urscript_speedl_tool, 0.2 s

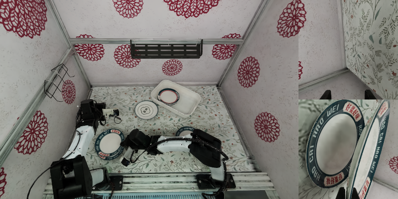R -154 792 314, -79 58 21, -56 -81 14, 4. L -280 688 511, 6 52 85, -4 86 -52, 37. Camera 881, 0 77 64, 100 0 0

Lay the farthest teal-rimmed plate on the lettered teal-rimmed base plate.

speedl(in_tool([0.012, -0.068, 0.080, 0.02, 0.00, 0.00]), a=5) # right
rq_move(255) # right
speedl(in_tool([0.000, 0.000, 0.000, 0.00, 0.00, 0.00]), a=5) # left
rq_move(151) # left
